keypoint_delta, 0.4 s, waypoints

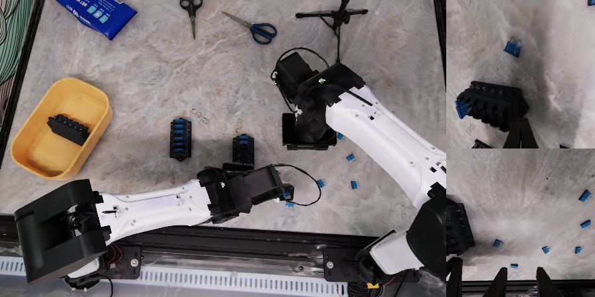R 148 734 247, 4 100 0, 100 -4 -3, 29. L 22 809 189, 17 88 44, -8 46 -88, 0. Camera 845, -3 95 31, 100 3 0

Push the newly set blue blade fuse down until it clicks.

R430517517505501497496501496 L503506505499500501499494509
